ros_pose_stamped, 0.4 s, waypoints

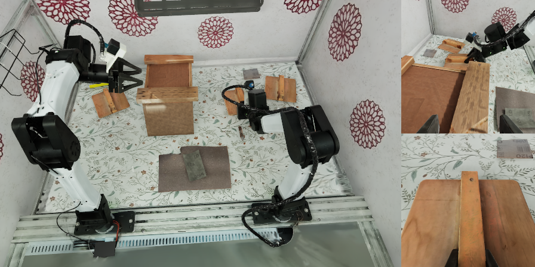R 439 -236 69, 81 9 -58, 9 -100 -3, 19. L 389 153 312, 12 -94 -30, -99 -15 7, 55. Camera -186 -29 861, 53 -2 -85, -6 -100 -2
right_pose: {position: {x: 0.4385, y: -0.2362, z: 0.0685}, orientation: {x: -0.889, y: -0.035, z: -0.455, w: 0.034}}
right_gripper: {position: 0.0192}
left_pose: {position: {x: 0.3888, y: 0.1532, z: 0.3116}, orientation: {x: 0.626, y: -0.509, z: 0.429, w: 0.406}}
left_gripper: {position: 0.0547}

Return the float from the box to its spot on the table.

right_pose: {position: {x: 0.4500, y: -0.2457, z: 0.0453}, orientation: {x: -0.870, y: 0.031, z: -0.492, w: -0.015}}
right_gripper: {position: 0.0000}
left_pose: {position: {x: 0.3888, y: 0.1532, z: 0.3116}, orientation: {x: 0.626, y: -0.510, z: 0.428, w: 0.406}}
left_gripper: {position: 0.0551}
